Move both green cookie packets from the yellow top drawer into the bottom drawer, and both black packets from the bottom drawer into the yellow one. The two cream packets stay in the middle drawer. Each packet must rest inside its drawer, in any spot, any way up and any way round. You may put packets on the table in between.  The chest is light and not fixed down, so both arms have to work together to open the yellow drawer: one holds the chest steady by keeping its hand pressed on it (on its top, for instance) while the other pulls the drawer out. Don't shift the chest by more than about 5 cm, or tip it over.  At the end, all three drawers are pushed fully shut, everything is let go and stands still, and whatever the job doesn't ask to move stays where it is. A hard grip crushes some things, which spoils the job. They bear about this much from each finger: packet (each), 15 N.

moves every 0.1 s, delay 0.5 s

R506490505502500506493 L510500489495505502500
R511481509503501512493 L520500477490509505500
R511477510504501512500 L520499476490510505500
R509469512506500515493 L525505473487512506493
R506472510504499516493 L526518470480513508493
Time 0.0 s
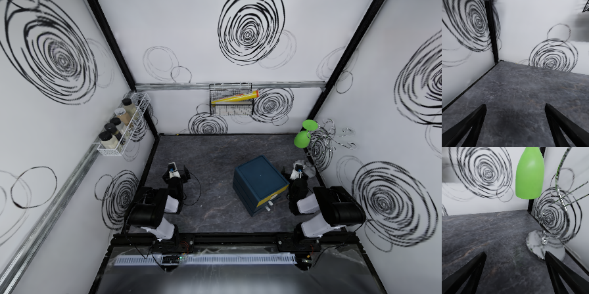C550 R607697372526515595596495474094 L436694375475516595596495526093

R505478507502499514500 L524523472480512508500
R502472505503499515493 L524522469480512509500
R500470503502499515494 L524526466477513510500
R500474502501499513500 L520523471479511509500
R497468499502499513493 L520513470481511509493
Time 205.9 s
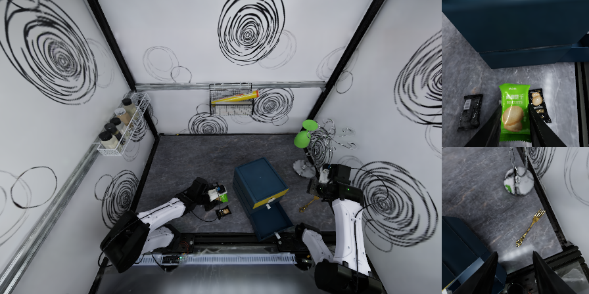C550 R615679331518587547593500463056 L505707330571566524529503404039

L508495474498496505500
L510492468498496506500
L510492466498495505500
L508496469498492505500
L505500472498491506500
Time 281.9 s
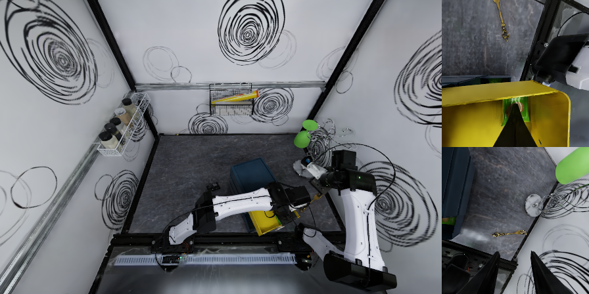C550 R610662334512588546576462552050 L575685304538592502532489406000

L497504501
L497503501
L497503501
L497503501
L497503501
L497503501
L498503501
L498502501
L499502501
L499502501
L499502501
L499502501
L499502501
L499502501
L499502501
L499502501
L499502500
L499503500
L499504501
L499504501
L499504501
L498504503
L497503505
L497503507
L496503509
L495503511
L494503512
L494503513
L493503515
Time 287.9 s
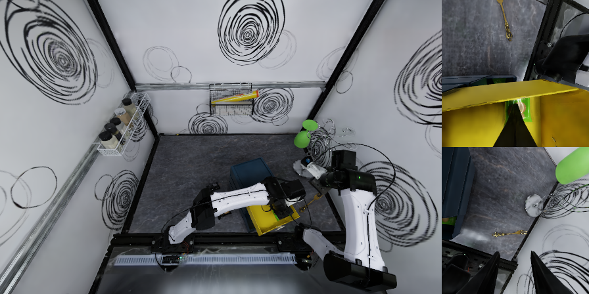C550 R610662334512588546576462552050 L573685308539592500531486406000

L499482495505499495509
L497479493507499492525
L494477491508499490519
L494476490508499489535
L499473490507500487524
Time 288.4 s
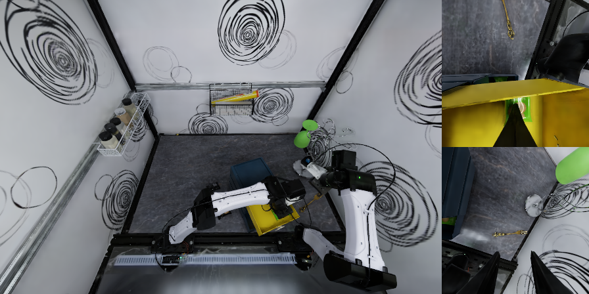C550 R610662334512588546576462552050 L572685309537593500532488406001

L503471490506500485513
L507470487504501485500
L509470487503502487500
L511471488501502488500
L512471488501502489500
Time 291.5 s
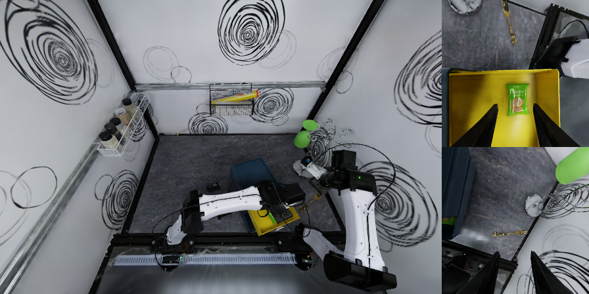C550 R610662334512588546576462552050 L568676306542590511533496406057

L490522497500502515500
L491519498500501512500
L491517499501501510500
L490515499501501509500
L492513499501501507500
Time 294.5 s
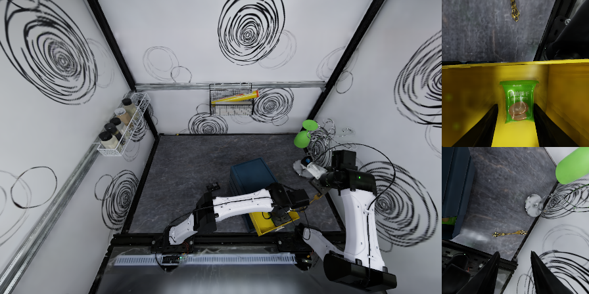C550 R610662334512588546576462552050 L565687306523597510532502405054

L500503498498500500495
L500503498498500500495
L499503498498500500495
L499503498498500501495
L499503498498500501495
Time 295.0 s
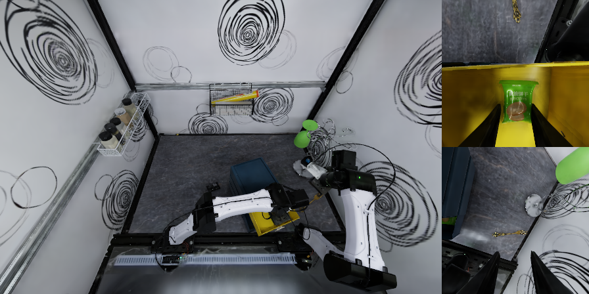C550 R610662334512588546576462552050 L566687306523597511532503405046

L499503497498500501495
L499503498499500501495
L499503498499500501495
L499502499499500501508
L499503499
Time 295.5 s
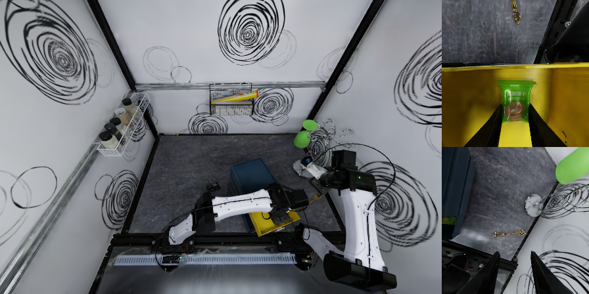C550 R610662334512588546576462552050 L566687306525596511532503405039

L499502499
L499502499
L499502499
L499502499
L499502500
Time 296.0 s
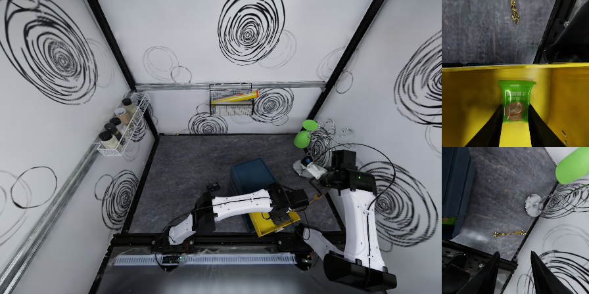C550 R610662334512588546576462552050 L566687306525596510532502405038

L499502500
L499502500
L499502499
L499502500
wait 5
L500497500
L500492500
L496484499500500499500
L493477499501499496500
L488469500503499493500
L483461499504498491500
L481451500505498488500
L486442502506497484500
L490435502508498480500
L492432502509498477500
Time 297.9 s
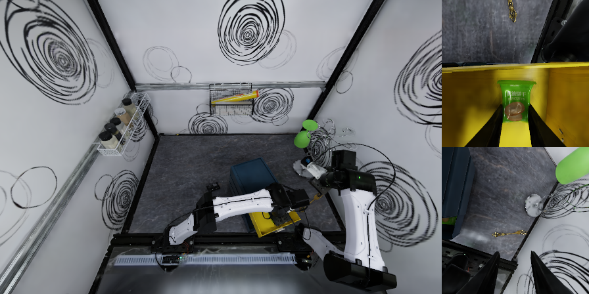C550 R610662334512588546576462552050 L566687304524597507531500405038

L487435500509498477500
L481438499509497477500
L474449497508497481500
L469457495508497483500
L471465496508496485500
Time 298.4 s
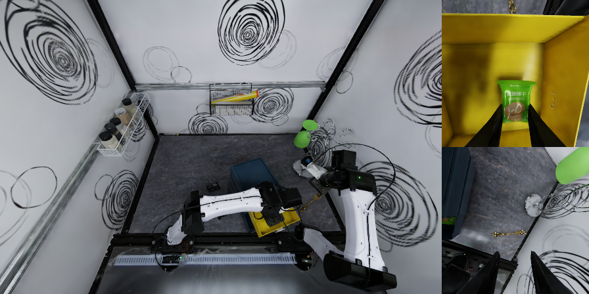C550 R610662334512588546576462552050 L557680302527596506531497405038

L469470496508496486500
L469471498508496487500
L469472499508495487500
L468474503507495487500
L465478507507495487500
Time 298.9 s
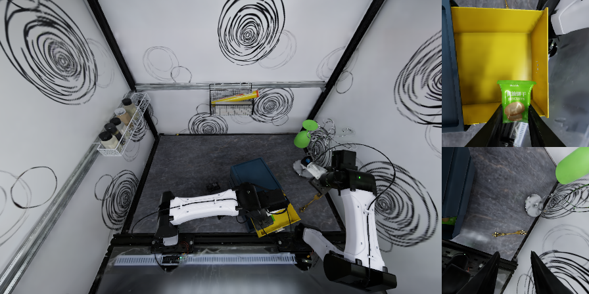C550 R610662334512588546576462552050 L545670296537593507529495405038

L465482510507495488500
L465485515507496489500
L467488520507496489500
L466492523507496490500
L466495525507497490500
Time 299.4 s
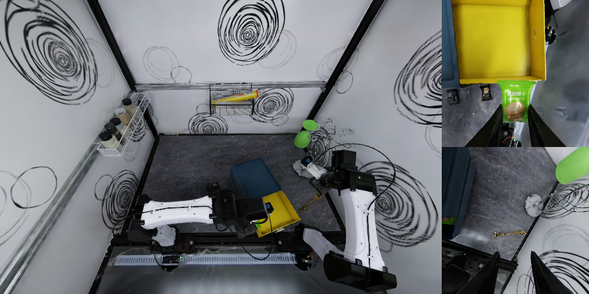C550 R610662334512588546576462552050 L529670291538592507529495404038

L467496524506499491500
L469497524506500491500
L473499528506501492500
L475502531507502493500
L479503531507502494500
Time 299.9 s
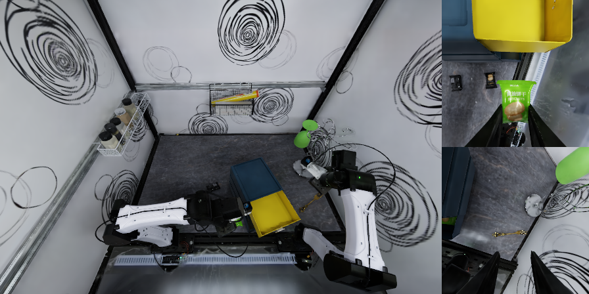C550 R610662334512588546576462552050 L512673294538592509532496405038

L485504534508504495500
L490504538508505495500
L495502538509505495500
L498504541509505495500
L499506542509506496500
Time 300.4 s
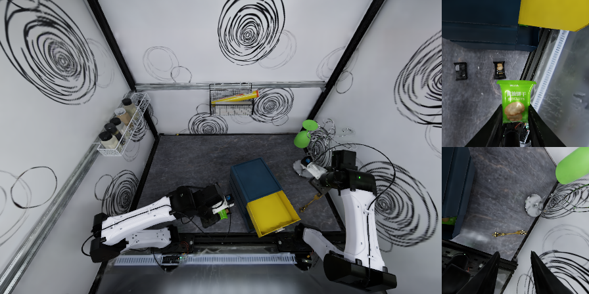C550 R610662334512588546576462552050 L498680303538592508536493407038

L499504542510505496500
L498506543510505497500
L498507544511505497500
L498506541511504498500
L499512537511504499500
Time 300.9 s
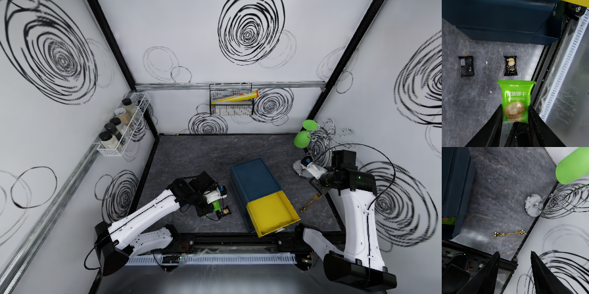C550 R610662334512588546576462552050 L492687314535593505537491408038

L501516533510504500500
L503521527509503501500
L505522523509502502500
L505510520511501501500
L505507520512500501500
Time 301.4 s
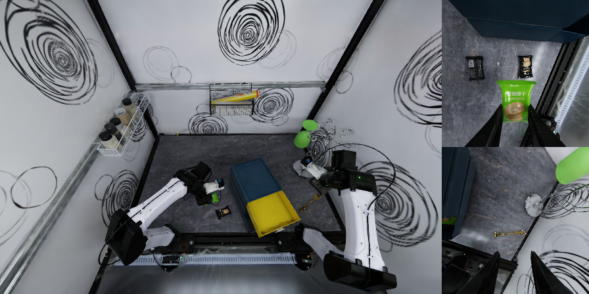C550 R610662334512588546576462552050 L489695327534594502536489407038

L505506520512500501500
L504509518511500502500
L502504517510500502500
L502501517511499502500
L503499517511499501500
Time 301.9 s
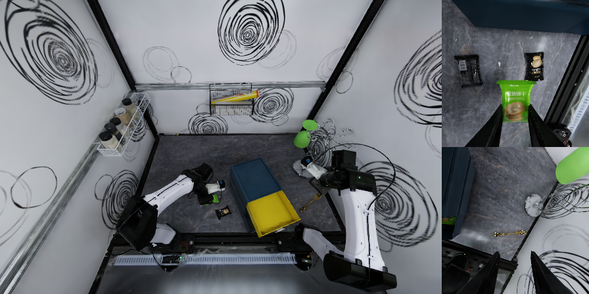C550 R610662334512588546576462552050 L489707330530595498533487407038

L502501516510499502500
L502501516509499502500
L502501516509498502500
L502500516510498502500
L502499515510499501500
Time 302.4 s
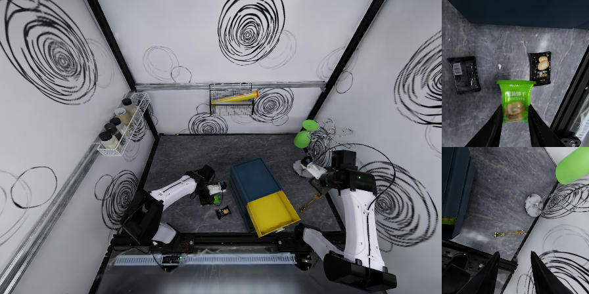C550 R610662334512588546576462552050 L490712331528596498532489406038

L501496515510499501500
L501494515510499500500
L501492515510499500500
L500492514509499501500
L500492514509499501500
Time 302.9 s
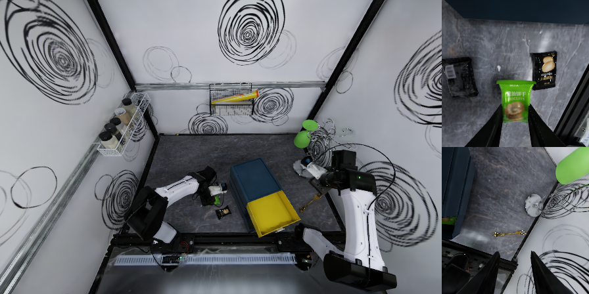C550 R610662334512588546576462552050 L491716331526596498532489406038

L500492514509499501500
L501492513508499500500
L502492511507499499500
L502492508505499499500
L502493505503499499500
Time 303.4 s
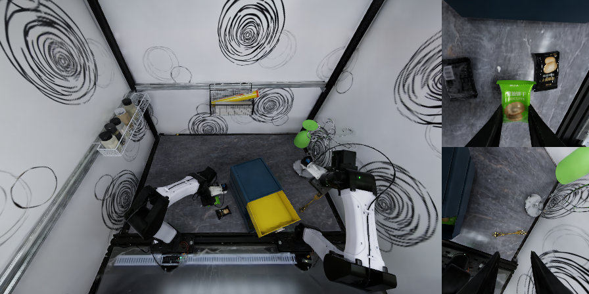C550 R610662334512588546576462552050 L491717332526597499532490406038

L502496502
L502497501
L502498501
L502498501
L501498501
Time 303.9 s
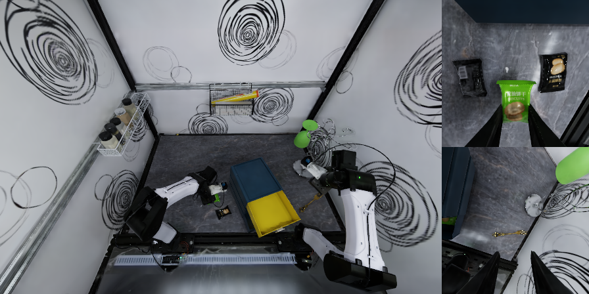C550 R610662334512588546576462552050 L490716335525597505533497406038

hold
hold
hold
hold
L500508499
